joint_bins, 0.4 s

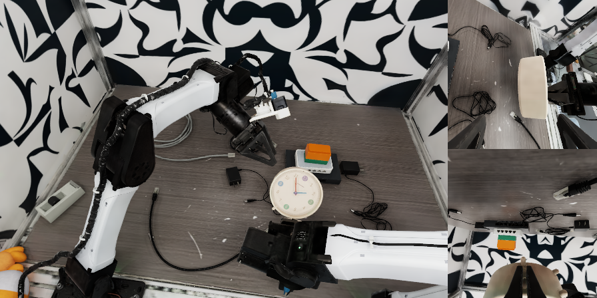R joints 78 79 45 -50 51 -103, 176 -114 113, 77 -10 -63, 8 99 -7, 6. L joints -31 126 117 -75 61 44, 301 -51 199, -42 -77 -49, -82 8 57, 79. Camera -130 4 723, 64 8 -77, 13 -99 0

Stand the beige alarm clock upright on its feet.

128 127 127 129 129 128 0 128 126 125 132 128 126 218
